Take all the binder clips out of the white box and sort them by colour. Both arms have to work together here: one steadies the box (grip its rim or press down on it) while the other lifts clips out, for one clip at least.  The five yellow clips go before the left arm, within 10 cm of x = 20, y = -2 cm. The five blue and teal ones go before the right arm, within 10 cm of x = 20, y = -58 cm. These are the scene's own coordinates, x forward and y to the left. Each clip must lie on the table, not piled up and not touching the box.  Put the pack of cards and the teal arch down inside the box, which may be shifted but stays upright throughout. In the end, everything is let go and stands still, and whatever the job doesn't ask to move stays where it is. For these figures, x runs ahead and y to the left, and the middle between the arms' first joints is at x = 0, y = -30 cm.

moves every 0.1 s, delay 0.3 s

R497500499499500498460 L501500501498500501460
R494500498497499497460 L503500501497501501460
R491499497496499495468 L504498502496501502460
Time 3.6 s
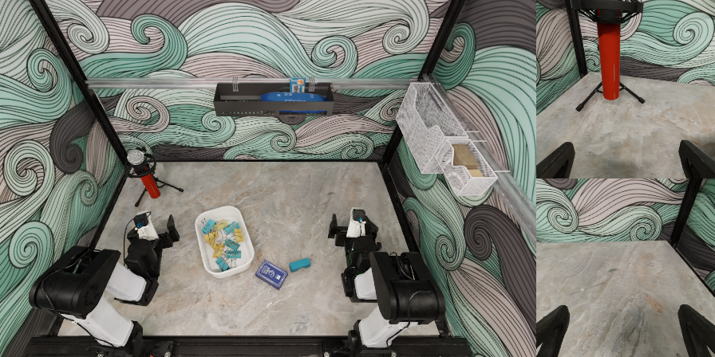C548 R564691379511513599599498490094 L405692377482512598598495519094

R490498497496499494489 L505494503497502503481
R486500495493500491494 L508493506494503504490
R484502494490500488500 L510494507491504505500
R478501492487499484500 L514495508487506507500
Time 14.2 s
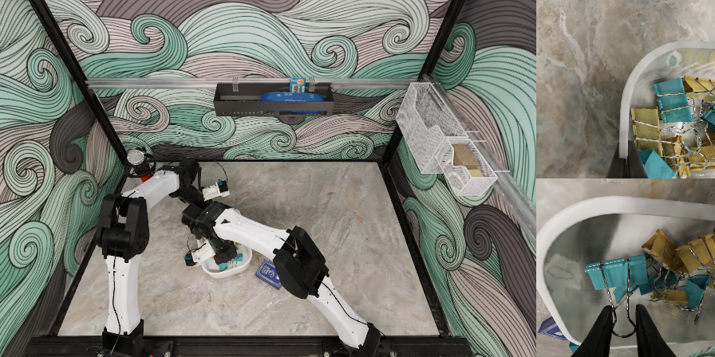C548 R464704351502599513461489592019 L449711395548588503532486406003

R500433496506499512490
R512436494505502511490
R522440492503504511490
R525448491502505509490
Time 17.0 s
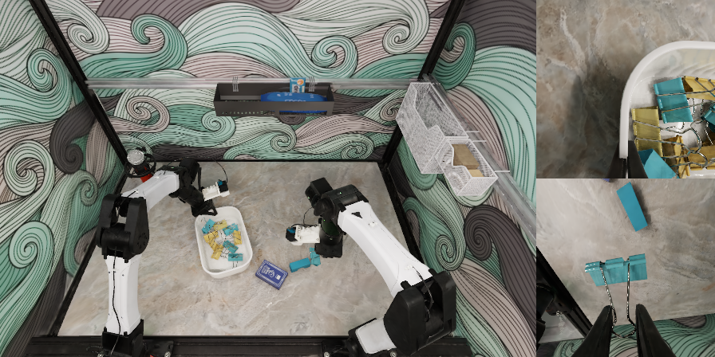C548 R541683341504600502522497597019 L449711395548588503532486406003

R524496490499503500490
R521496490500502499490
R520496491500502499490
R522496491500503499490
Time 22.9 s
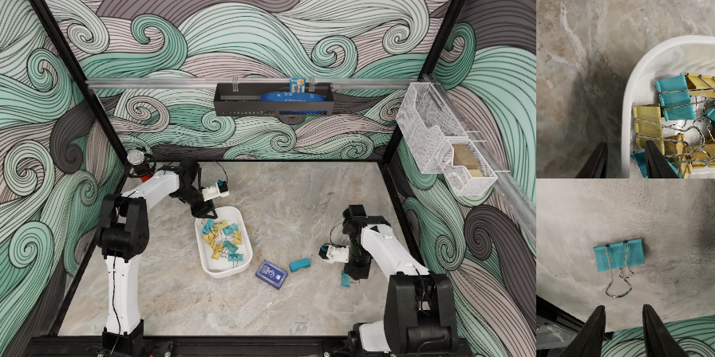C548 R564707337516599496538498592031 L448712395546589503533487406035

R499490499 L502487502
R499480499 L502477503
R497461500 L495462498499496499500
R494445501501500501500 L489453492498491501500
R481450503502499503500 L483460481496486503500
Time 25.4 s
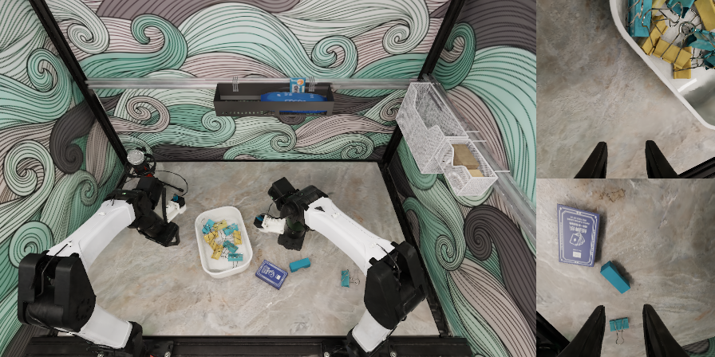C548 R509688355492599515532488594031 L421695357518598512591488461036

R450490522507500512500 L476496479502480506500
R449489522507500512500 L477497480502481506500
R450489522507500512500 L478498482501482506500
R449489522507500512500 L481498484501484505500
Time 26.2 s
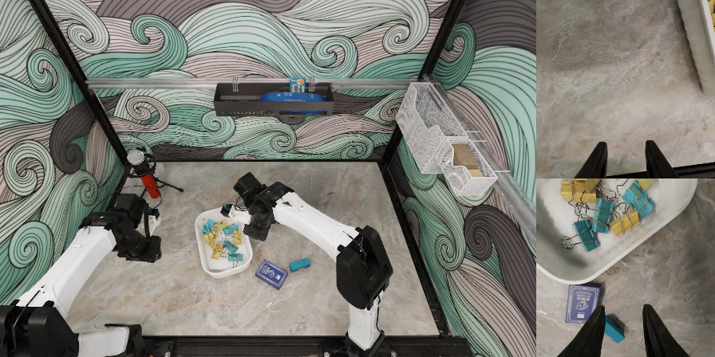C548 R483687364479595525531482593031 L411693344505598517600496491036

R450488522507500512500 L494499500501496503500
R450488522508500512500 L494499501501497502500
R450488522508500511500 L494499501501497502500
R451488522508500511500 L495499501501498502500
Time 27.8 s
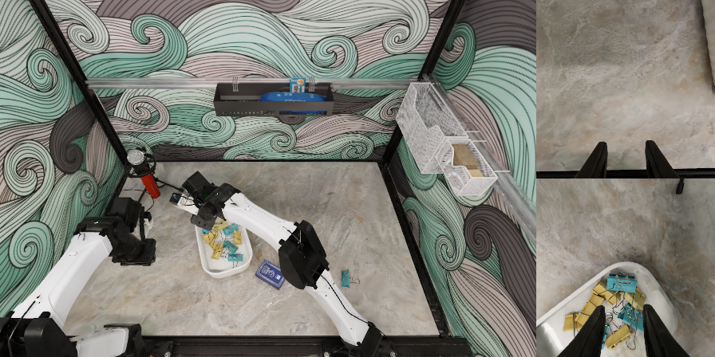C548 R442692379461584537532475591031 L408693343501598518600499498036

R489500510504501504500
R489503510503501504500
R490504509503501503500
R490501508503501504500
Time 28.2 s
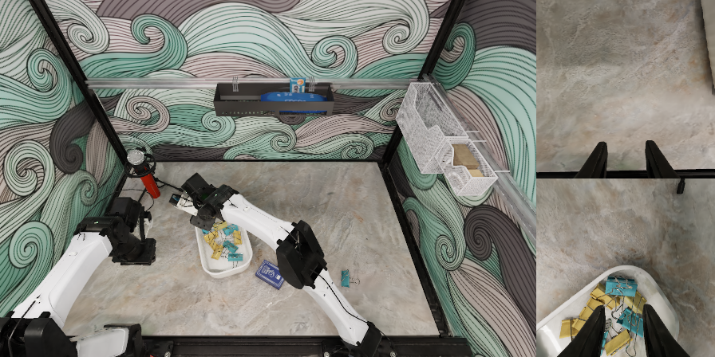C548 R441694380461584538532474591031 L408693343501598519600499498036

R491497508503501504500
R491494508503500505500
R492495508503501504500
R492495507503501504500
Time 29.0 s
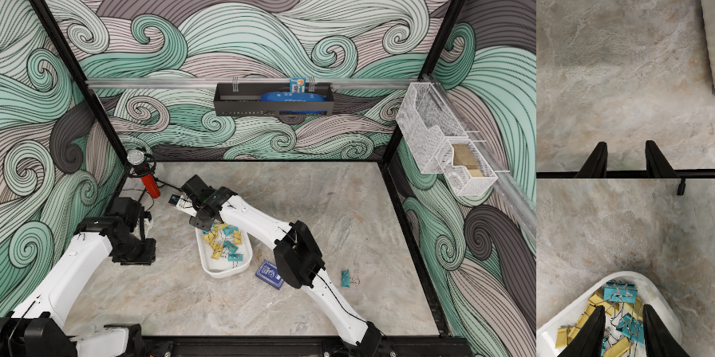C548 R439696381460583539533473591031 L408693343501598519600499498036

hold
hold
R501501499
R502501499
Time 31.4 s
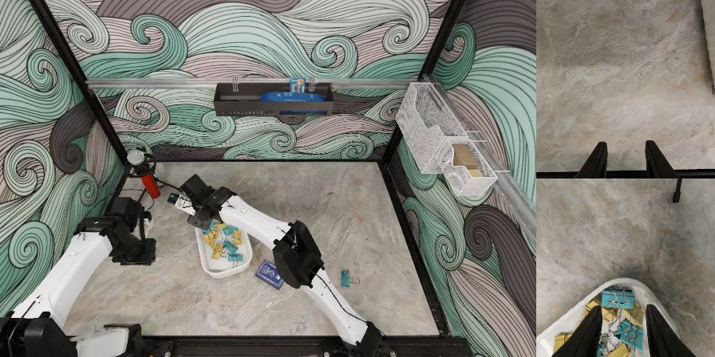C548 R438697382460583539533473590037 L408693343501598519600499498036

R502512507
R502510508500501499500
R502512509
R503514509500501498500
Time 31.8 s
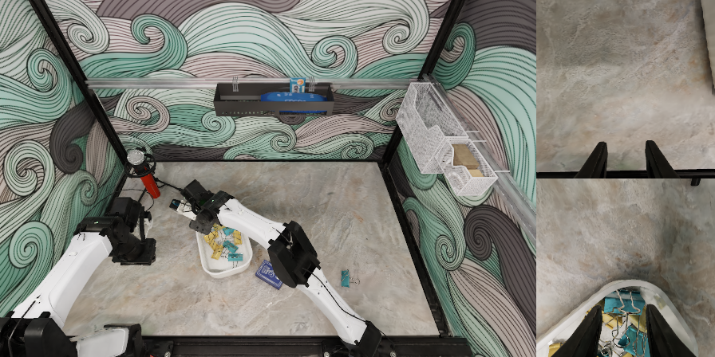C548 R438704382463585537532474591037 L408693343501598519600499498036

R502512508
R501509508501501499500
R500507509501501499500
R500506509
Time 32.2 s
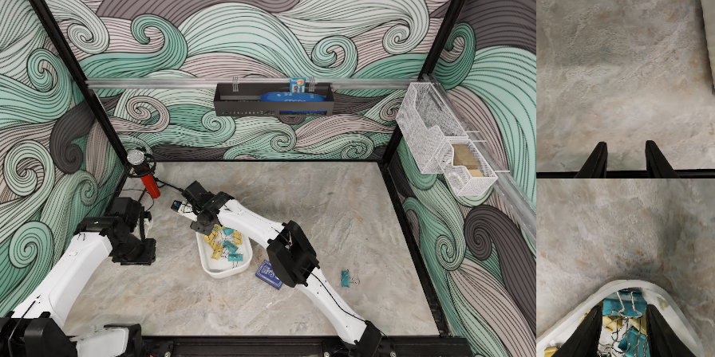C548 R439707383464586536532475591037 L408693343501598519600499498036

R500504508
R502503506
R501500506
R501500506
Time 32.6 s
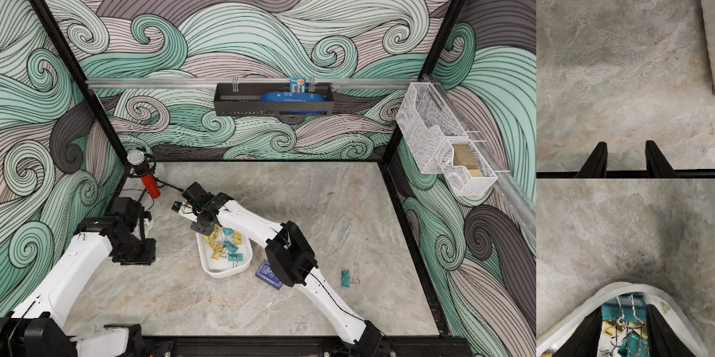C548 R439709383465586536532475591037 L408693343501598519600499498036

R501500506
R501501505
R502502504
R501501502
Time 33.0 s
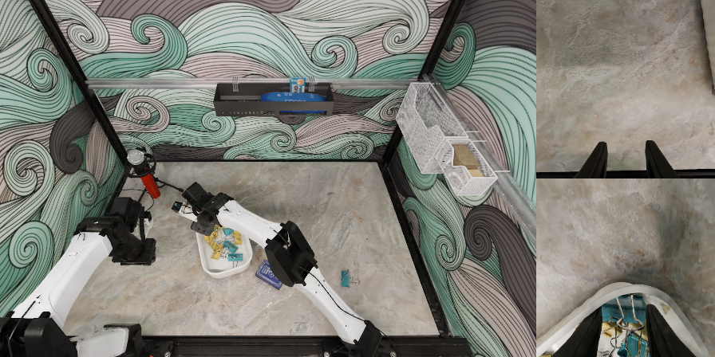C548 R439708384465586537533475591037 L408693343501598519600499498036

hold
hold
hold
hold
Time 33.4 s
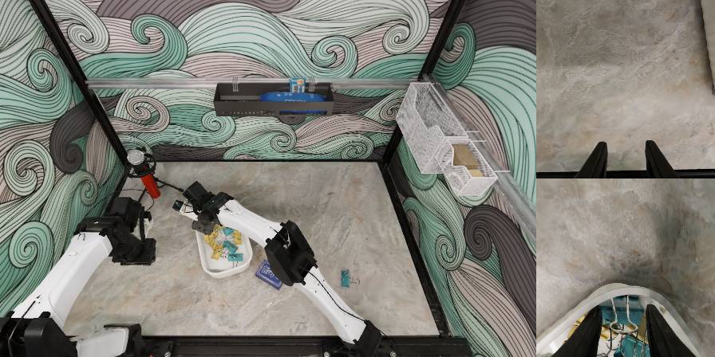C548 R439709385465586537533474591037 L408693343501598519600499498036

hold
R500500499500500500463
R500500499500500500463
R500500499500500500481
R500500499500500500481
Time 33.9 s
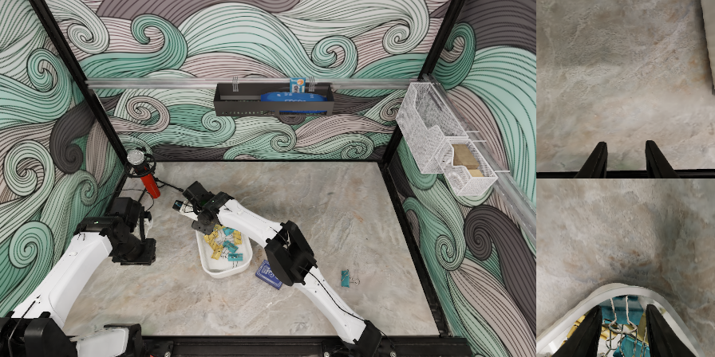C548 R439709385465586537533474591019 L408693343501598519600499498036

R500500499500500500481
R499492497501500501490
R498483495502500502490
R497469492503500504490
R497454490505500506490
R496449489505500507490
R492437487507500509490 L502499501500501500500
R490431487508500511490 L503499502
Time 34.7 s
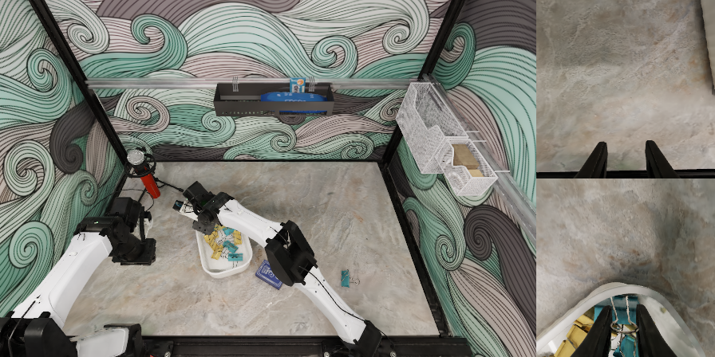C548 R440708384466586538533474591019 L408693343501598518600499498036

R492434486507500511490 L504499503500503500500
R495435484506501511490 L506499505499504499500
R498435483506501511490 L508499507499505499500
R500438483506502510490 L509498508498505499500
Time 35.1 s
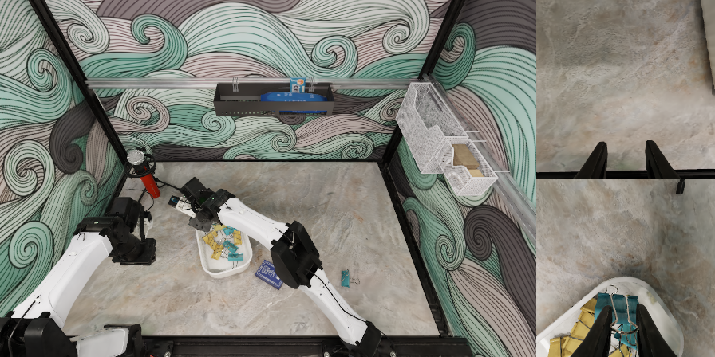C548 R438695381460582542533470589019 L408693343501598518600499498036

R513449480504503509490 L513496512499508498500
R526461478501505508490 L515493514499509498500
R533470478500505507490 L516494514499510497500
R532472483500506509490 L519494514498511497500
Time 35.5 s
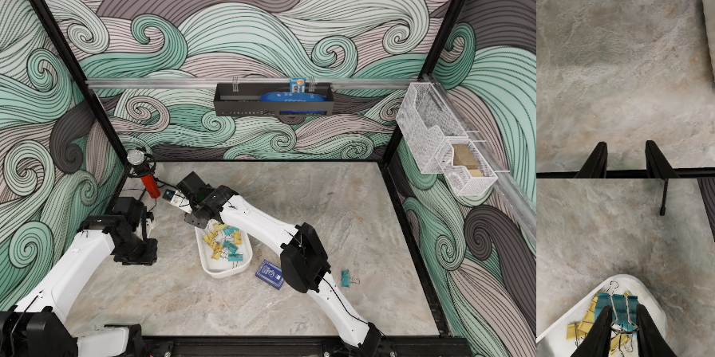C548 R438682377456577545536469588019 L409694344501599516600499496036

R532474486501506510490 L520495514498511496500
R532477486500506510490 L521495515498512496500
R534479488499507510490 L522495515498512496500
R534479488499507510490 L523495515497513496500
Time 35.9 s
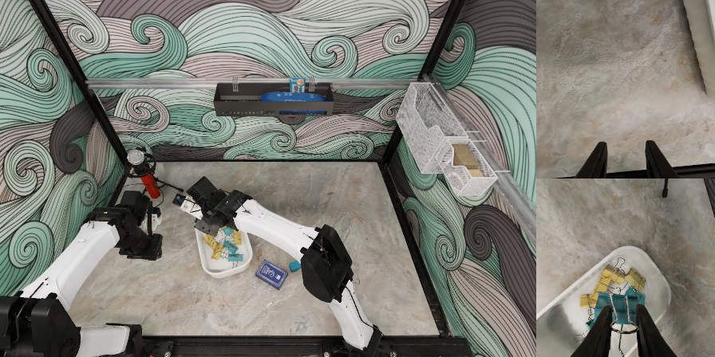C548 R451681368458580543538472588019 L413693347504599514599497487036

R533481487499507509490 L523495514497513495500
R534482485498506509490 L522495514497513495500
R534483484498506509490 L523495513497513495500
R534485484498506509490 L523495513498513495500
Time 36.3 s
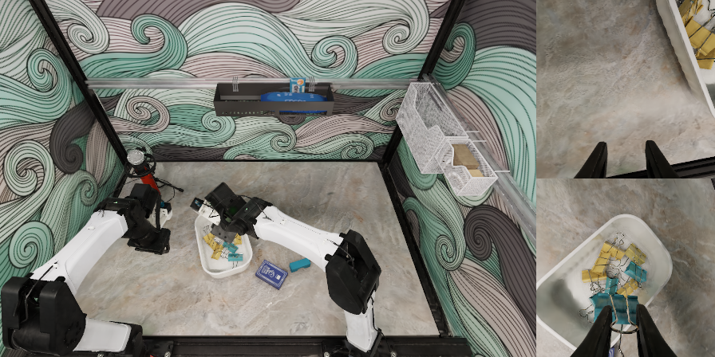C548 R464681364461581544545475586019 L418693352508599510597494477036

R534487484498506508490 L524496513498513495500
R534488483498506508490 L523496512497513494500
R533489484497505508490 L523496513497513494500
R535491483497506507490 L524496513497513494500
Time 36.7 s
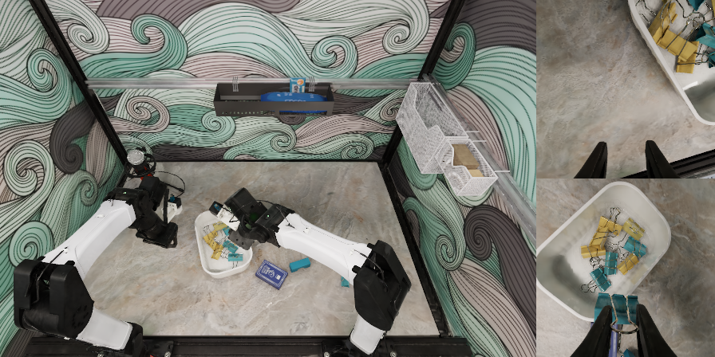C548 R477680358462582543550479584019 L423692356512599508594491467036

R536492481496506507490 L524496512497513494500
R537495479496505506490 L524497511497513494500
R538497478495505505490 L524497511497513494500
R538498478495505505490 L525497511497514494500
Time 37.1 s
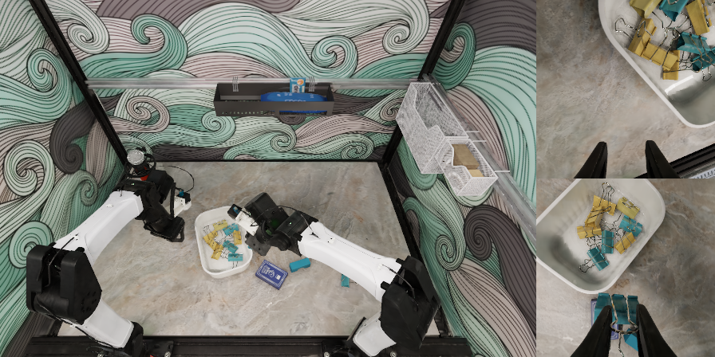C548 R489680354462582544556482581019 L428691360517599504590487458036

R537499478495505504490 L525497510498513494500
R538500477495505504490 L525497510498513493500
R538501477494505504490 L524497509497513493500
R537502477494504503490 L524497510497513493500
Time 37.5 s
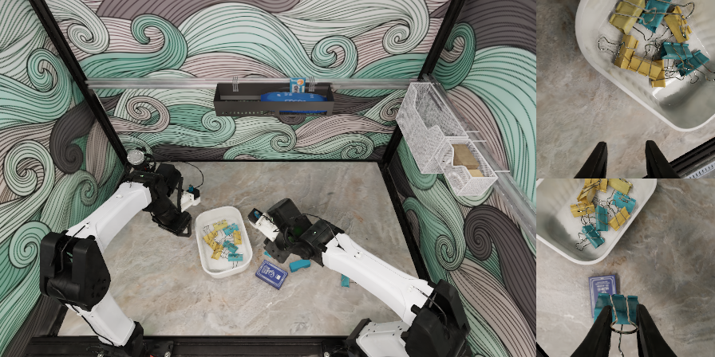C548 R502680349463582543561486578019 L434691364521598501584483449036

R537503476494504503490 L525498510497514493500
R537504474494503503490 L526498509497514493500
R537505474494502502490 L525498509497513493500
R537505473495502502490 L525500508497513493500
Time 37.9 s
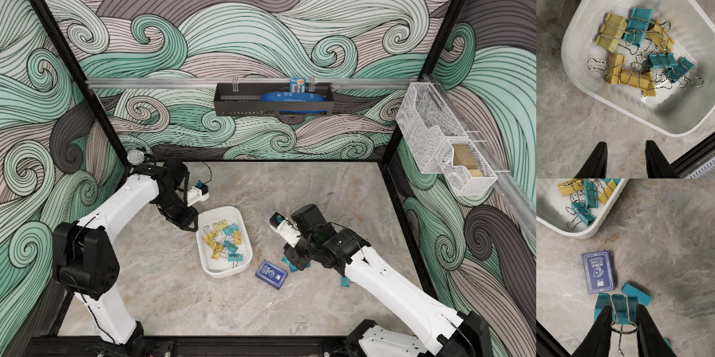C548 R514680344465584543567491573019 L438690368525597498578479441036

R536506473494501502490 L524502508497513493500
R534507472494500502490 L523503507497512493500
R531506473494500502490 L522507507497511493500
R526506474495498503490 L520509505497509494500
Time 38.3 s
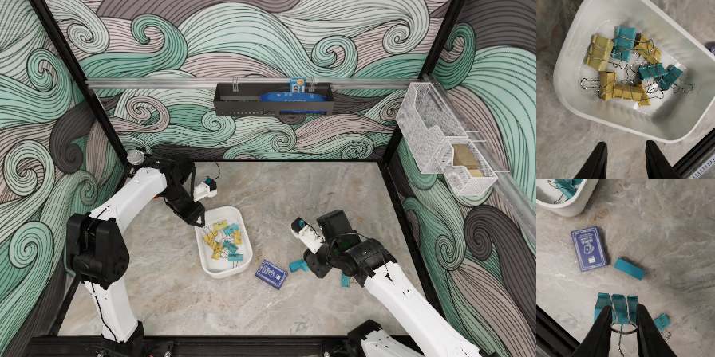C548 R528681338468585542573494568019 L444690372528596494570475433036

R521506476495497503490 L518510504497508494500
R515506478496496503490 L516511504498506495500
R508505480496495503490 L514511504499505495500
R505504483497495503490 L514510505499504496500
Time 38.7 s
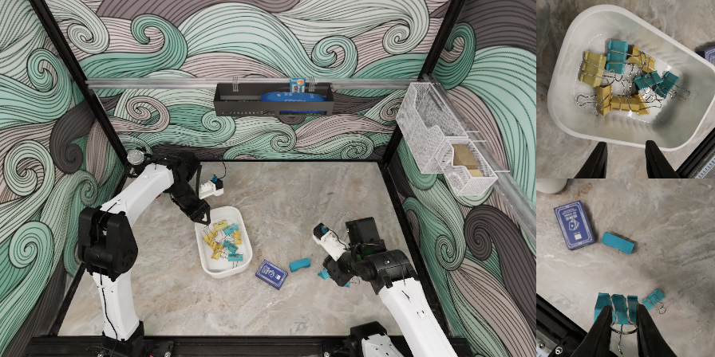C548 R541682334471586541578496563019 L447692375531595491564472428036

R499502487498495504490 L513511504499504496500
R496501490499495504490 L512513503498504497500
R493500492500496504490 L512512502499503497500
R493500493500497504490 L511512502499503497500
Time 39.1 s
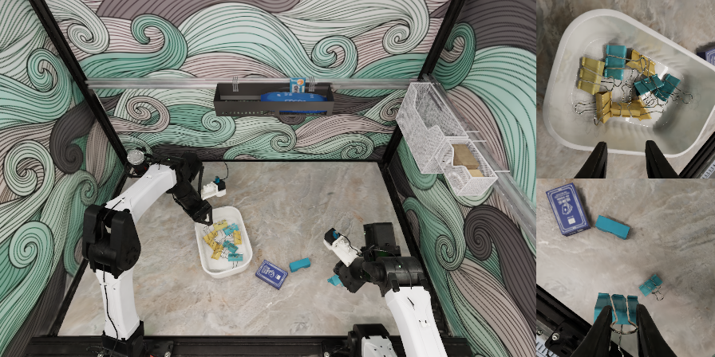C548 R545683330471587539578497563019 L448695376532594490562471427036

R493500494500498504490 L511514501498503497500
R493500494500498504490 L510515500497502497500
R495500495500498503490 L509515498497502497500
R496500497 L509512497497502497500
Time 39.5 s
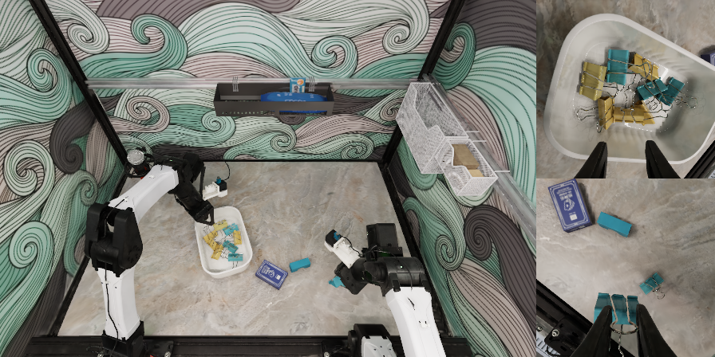C548 R545683329470587539577498564019 L449696377533594491561472426036

R498500499 L509509497497502497500
L509507498497502497500
L509506497497502497500
L509506497497502497500
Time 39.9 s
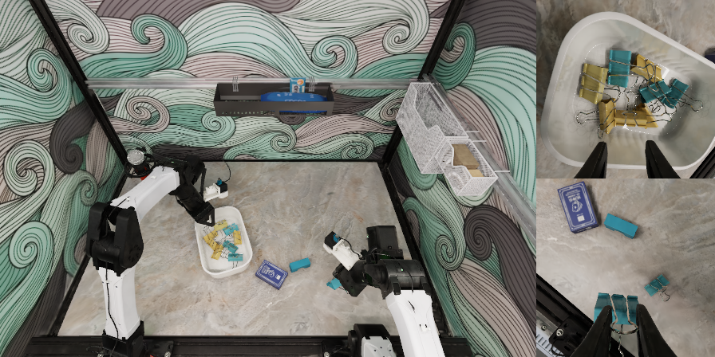C548 R544683328467586538575500566019 L449698377533594491561471426036

L508505498498502498500
L506503498
L503501499
hold
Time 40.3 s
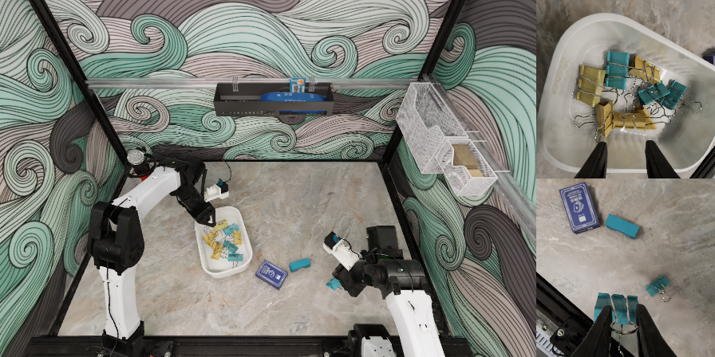C548 R543683328467586538575500566019 L450699377534593488560469426036

hold
hold
hold
R500506501500501498490 L503493500505501499500
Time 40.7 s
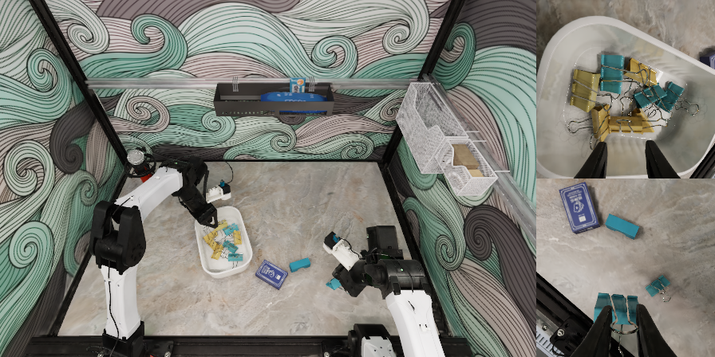C548 R543683328467586538575500566019 L451700377535593488559468426036

R500512502500501495490 L506486499509502498500
R501521505501502492490 L513487497514504497500
R503526508502504490490 L518484497520506496500
R505530511503506490490 L523486500524507496500
R506531513505507491490 L525489503527507496500
R505529515505507494490 L525495508528507497500
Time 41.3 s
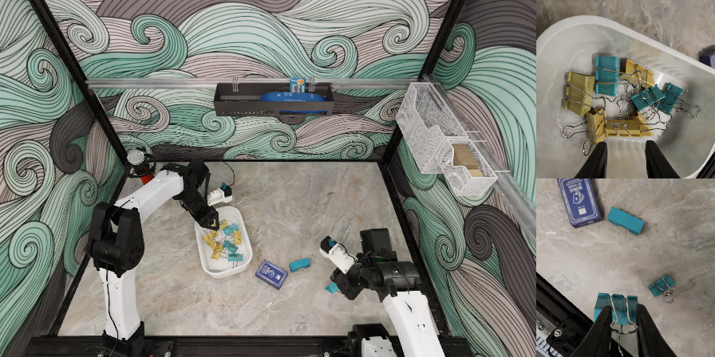C548 R542689327470589535573498568019 L454700374536593492556471422036

R504526515506506497490 L524499510529506498500
R503519515505505498490 L516508514523503499500
R502514513504504499490 L509513517517500499500
R501509512504503499490 L503514519512498500500
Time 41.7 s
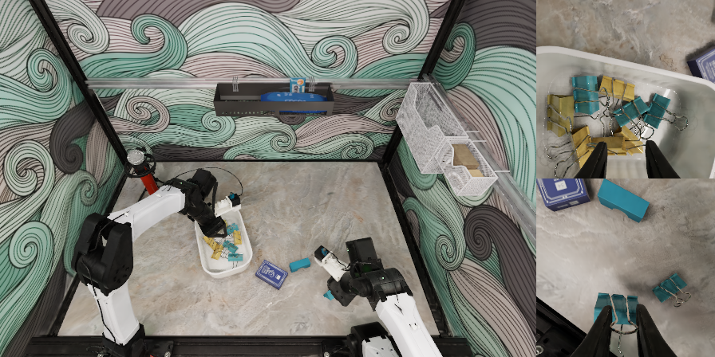C548 R543701327477591535575494566019 L462702369539592505547485413036

R501507510503502499490 L501513517509498500500
R501506508502502499490 L499512514506498501500
R501505508502502499490 L498514511504498502500
R501505507502502499490 L497513509504498502500
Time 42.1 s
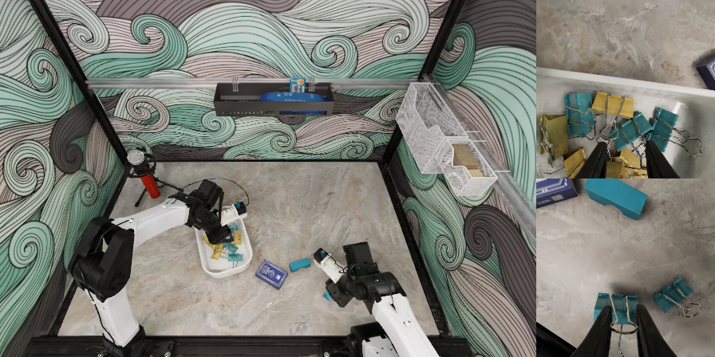C548 R543706329477591536576493565019 L465708370541590513544493411036

R501505506502502499490 L497512508503498502500
R501505506502502499490 L496512506503498502500
R501504506502502499490 L496511506503498502500
R501502506503502499490 L496510506503498501500
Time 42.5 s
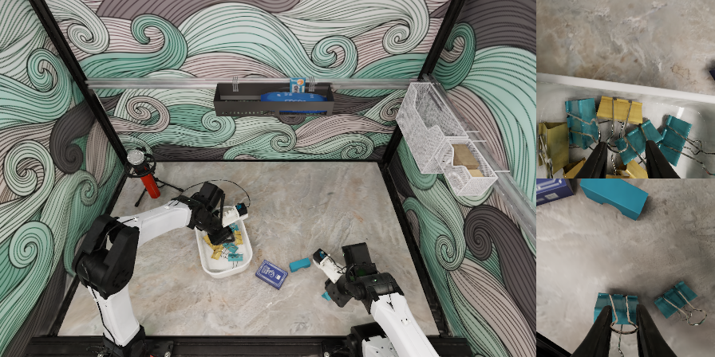C548 R543708329477590536576493565019 L465711371541590514544494411036

R501501507504502499490 L497509507503498501500
R501500506504502499490 L497508507503498501500
R502499506504502499490 L497506506503498501500
R502498506503502499490 L497503506503498501500
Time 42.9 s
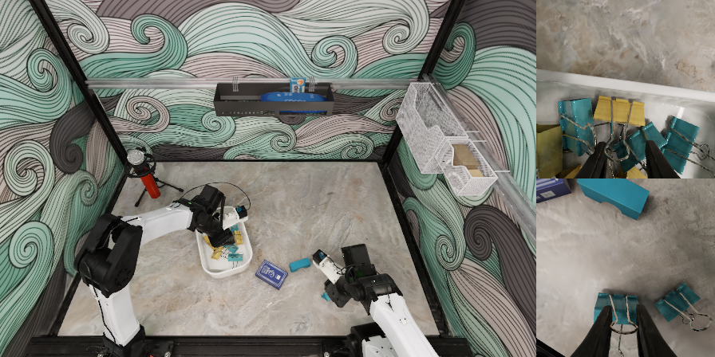C548 R543709329477590536575493565019 L465714371541590514544494411036

R502498506503502499490 L497502506502498502500
R501498505502502499490 L496502505502498502500
R501498503 L496502505502498502500
L497501505502498502500
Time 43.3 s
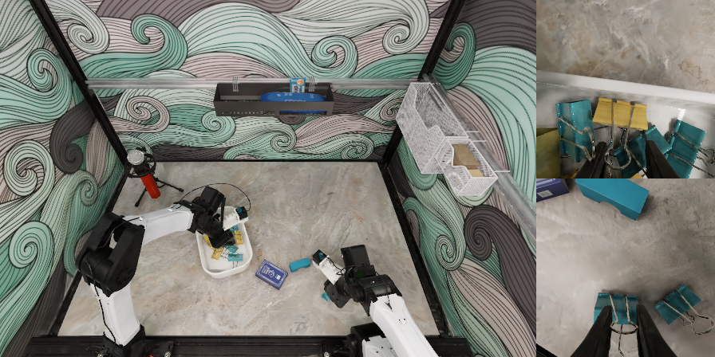C548 R543709330478590538576492565019 L465715371541590514544494410036

L498501504
L498501502
hold
hold
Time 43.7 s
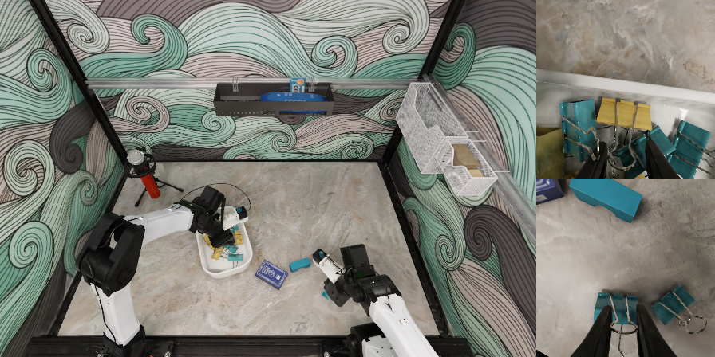C548 R543709331479590539577490564019 L465716372539590516545496411036

hold
hold
R500500500500500500514 L500500499500500499464
R500500500500500500513 L500500499500500499464
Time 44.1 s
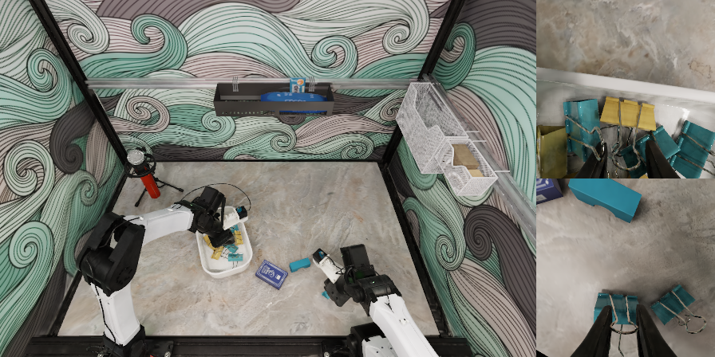C548 R543709331479590539577490564019 L464716372539591517545497411036

R500500500500500500512 L501499499500500499482
L501499499499500499482
L501499499499500500482
hold
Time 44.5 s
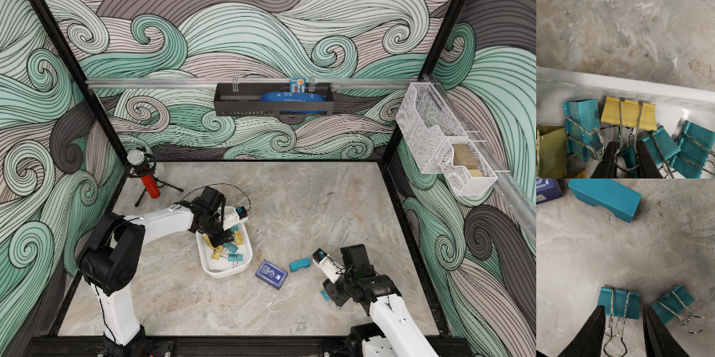C548 R543709331479590539577490564031 L464716372539591517545497411018

R499491499 L501491499
R498483499 L500484500
R496467498500500500506 L500467500
R494457497499501500506 L500450501
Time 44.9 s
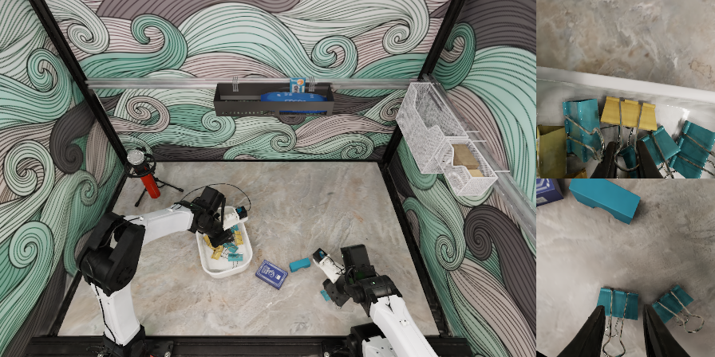C548 R543709331479589540577490563031 L464716372539591517546497411018

R485462498496504500500 L502438503
R479473499492507500500 L502432503503500498490
R477485500490509500500 L501438501503500498490
R477494505489513499500 L499442498
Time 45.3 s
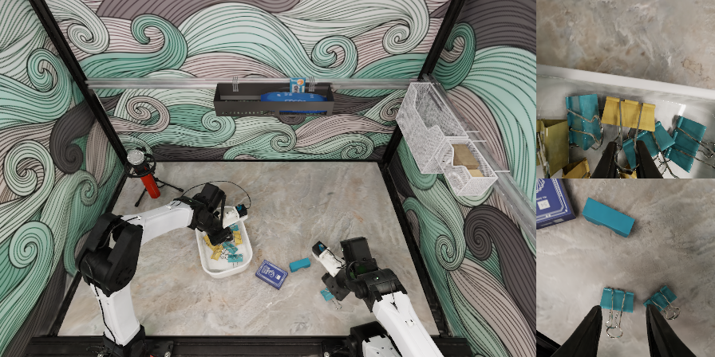C548 R540695333477587544576488564037 L464709372537592515546495411018

R474496509491516500500 L498444496
R473496511493516500500 L498445496
R471495514493517501500 L493444492500499499490
R468493518495518501500 L486444487500498499490
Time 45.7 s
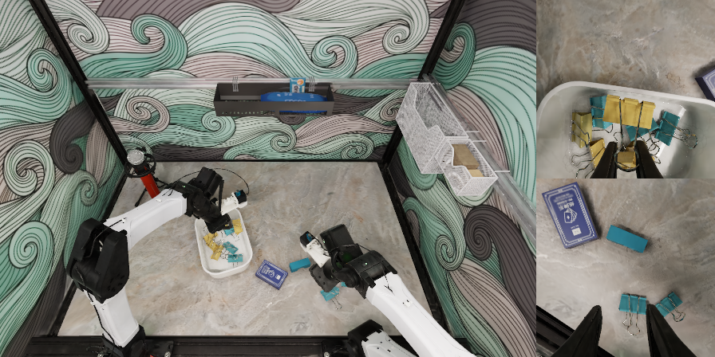C548 R530692334479591535579495561037 L465694374538591516546497411018

R470493517496516501500 L484450485500497500490
R469494516496515501500 L475463480500494500490
R470495516495515500500 L468476475500492500490
R470495515495514500500 L464487473500491501490
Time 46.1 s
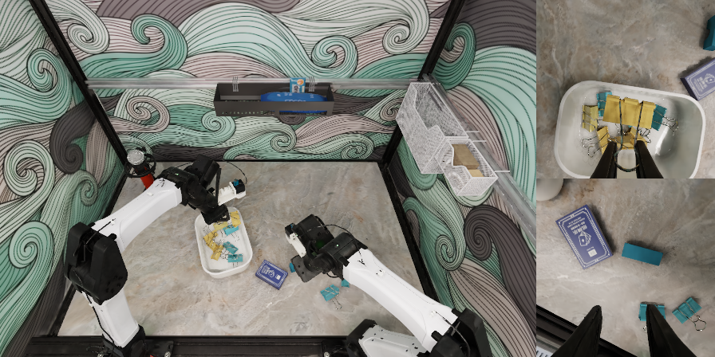C548 R518691338483594530586499551037 L463681373538591516547496412018

R470497514495514499500 L461494472500490501490
R471498512494515498500 L462496474501490501490
R472498511494514498500 L464497477502490501490
R472499512494514497500 L464496479503490501490
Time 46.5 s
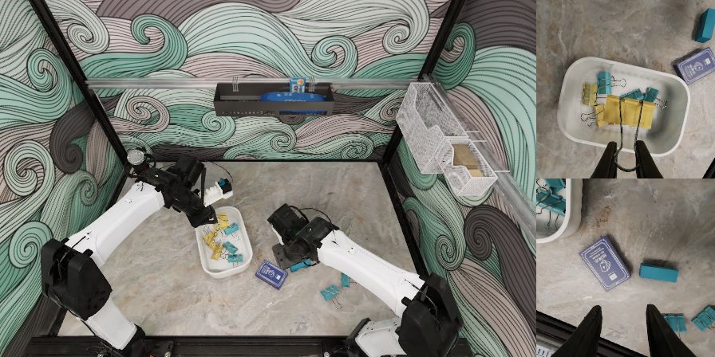C548 R507689344484595528591503540037 L454678365536592517554495416018

R472499511493514497500 L464496479504490501490
R474500510493513496500 L465497480503491501490
R474501509493513496500 L465497480504491501490
R474502508493514495500 L465497479503491502490
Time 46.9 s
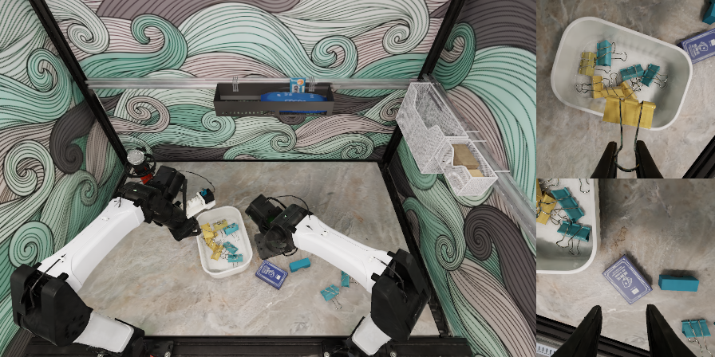C548 R495688349486596525596506529037 L442679356533592519562494422018

R476502507493513495500 L466499477502491502490
R476505507493512494500 L465500476502492502490
R479507506492512494500 L463501474502492502490
R481509506493511494500 L465502474502493502490
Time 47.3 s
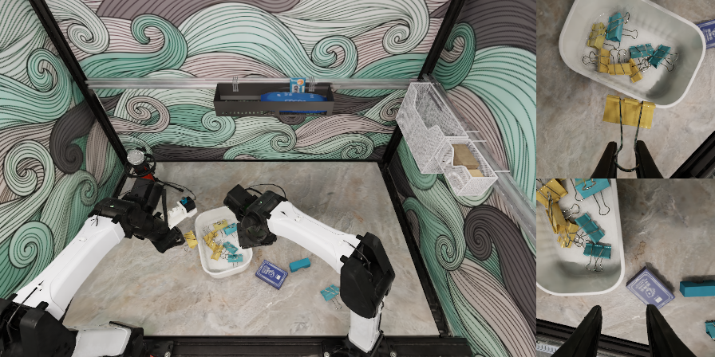C548 R482686355488597522598509517037 L431680349530592524571495430018

R488515502493509493500 L467501473502494502490
R494520499494507493500 L468502472502495501490
R497521498495505493500 L470502473501496501490
R499520498496503494500 L475502474501497500490
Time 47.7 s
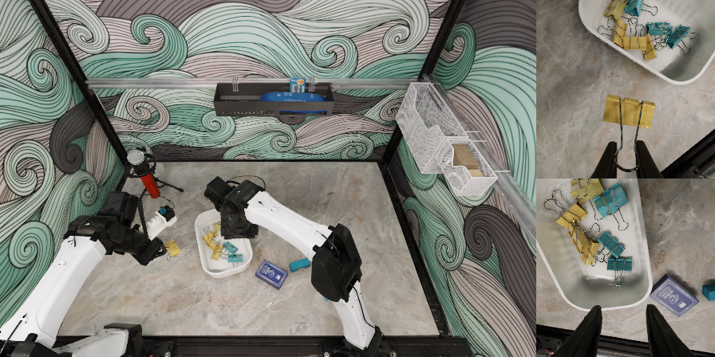C548 R473686359490598519599509507037 L419682342525592529579497439018

R500518499497502495500 L481501478501499500490
R501516498498501496500 L486501480501500499490
R501514499498500496500 L490500483
R501515499498500496500 L493499486501502499490
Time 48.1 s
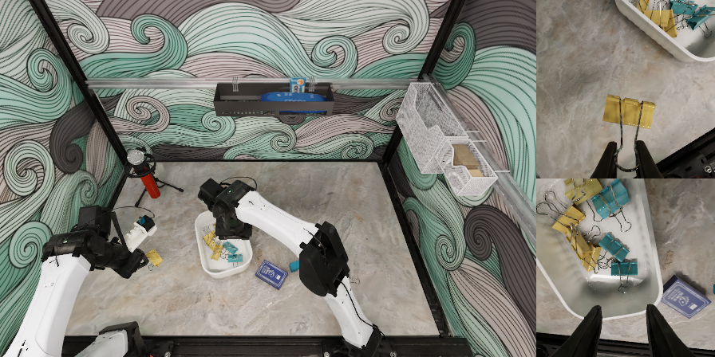C548 R471691360493598516600506502037 L408684335521593532585499448018

R501517498498500496500 L496498489501503499490
R501518499498500496500 L497498490501502499490
R501518499498500496500 L498498491
R502519498498499496500 L498498491
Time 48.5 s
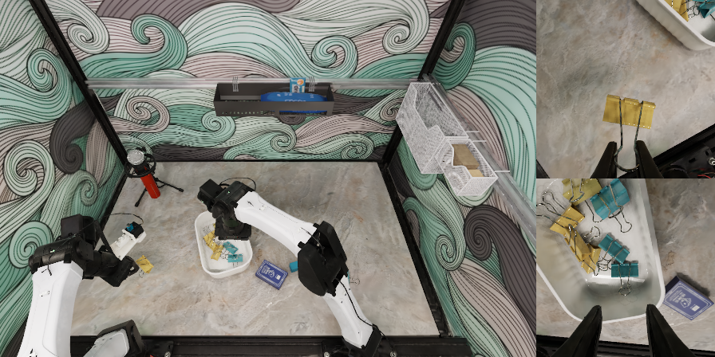C548 R471692360493598516600507502037 L404684332520593532587499451018

R502520498498499495500 L498498491502502499490
R502520497498499495500 L499498492
R502516498498500496500 L502498494502502499490
R503515497498500496500 L504497496502503498490
